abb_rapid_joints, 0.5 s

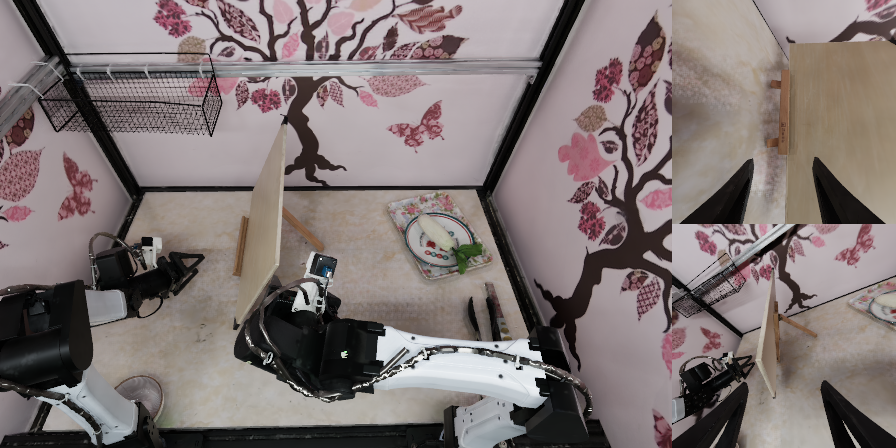R joints 80 82 76 -41 61 71, 203 5 313, 92 17 -36, 0 -91 -42, 74. L joints 16 100 38 23 54 -39, 393 278 100, 67 -64 -38, 4 -48 88, 59. Camera -126 -52 873, 64 -2 -77, -3 -100 1
T_ROB_R: MoveAbsJ [80.0,82.2,76.1,-41.4,61.5,70.8], vmax, fine, tool0;
T_ROB_R: g_MoveTo 74.5;
T_ROB_L: MoveAbsJ [16.2,99.8,38.5,22.7,53.7,-39.2], vmax, fine, tool0;
T_ROB_L: g_MoveTo 59.3;

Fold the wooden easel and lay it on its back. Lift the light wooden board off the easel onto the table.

T_ROB_R: MoveAbsJ [81.9,84.8,81.2,-46.6,63.7,73.9], vmax, fine, tool0;
T_ROB_R: g_MoveTo 73.5;
T_ROB_L: MoveAbsJ [16.8,101.1,40.3,23.7,57.0,-41.2], vmax, fine, tool0;
T_ROB_L: g_MoveTo 58.5;
